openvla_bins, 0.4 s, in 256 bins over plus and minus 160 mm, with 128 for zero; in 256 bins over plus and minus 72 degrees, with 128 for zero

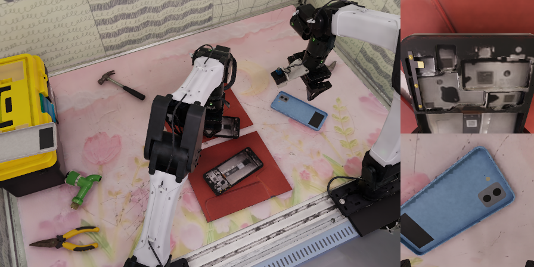R 304 -142 963, 0 53 85, -33 -80 50, 90. L 28 -29 947, -1 55 84, 11 -83 54, 73. Camera 837, 0 -52 -86

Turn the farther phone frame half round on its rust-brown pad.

128 128 128 128 128 128 255 128 128 128 128 128 128 196
